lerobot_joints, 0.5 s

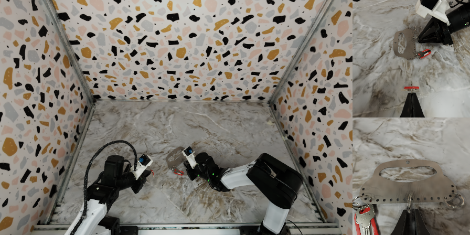R joints 46 107 38 31 4 4, 307 0 13, 60 52 -61, 65 -76 -1, 12. L joints -12 43 22 -22 32 25, 214 172 112, 50 -64 -58, -78 -63 2, 2. Camera -115 75 875, 64 -2 -77, -1 -100 2
{"right_j1.pos": 45.9, "right_j2.pos": 106.9, "right_j3.pos": 38.0, "right_j4.pos": 31.1, "right_j5.pos": 3.8, "right_j6.pos": 4.3, "right_grip.pos": 12, "left_j1.pos": -12.0, "left_j2.pos": 43.4, "left_j3.pos": 21.6, "left_j4.pos": -21.7, "left_j5.pos": 31.6, "left_j6.pos": 25.2, "left_grip.pos": 2}

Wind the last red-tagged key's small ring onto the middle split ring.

{"right_j1.pos": 46.2, "right_j2.pos": 106.1, "right_j3.pos": 57.6, "right_j4.pos": -10.1, "right_j5.pos": 4.7, "right_j6.pos": 7.8, "right_grip.pos": 11, "left_j1.pos": -12.0, "left_j2.pos": 43.4, "left_j3.pos": 21.6, "left_j4.pos": -21.7, "left_j5.pos": 31.6, "left_j6.pos": 25.2, "left_grip.pos": 0}
